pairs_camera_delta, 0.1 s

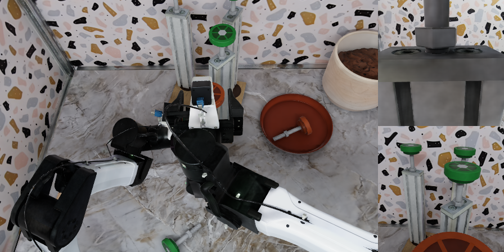R 32 -57 596, 4 -82 56, 99 -2 -11, 87. L 51 9 699, 97 -13 -20, 1 86 -51, 61. Camera 853, -8 -51 -85

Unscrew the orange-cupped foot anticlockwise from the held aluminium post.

R: position x=+19 y=+1 z=-12 rotation rx=+3.4 ry=+11.3 rz=+20.0 grip=+2 | L: position x=+0 y=+0 z=+0 rotation rx=+0.1 ry=+0.0 rz=+0.0 grip=-40
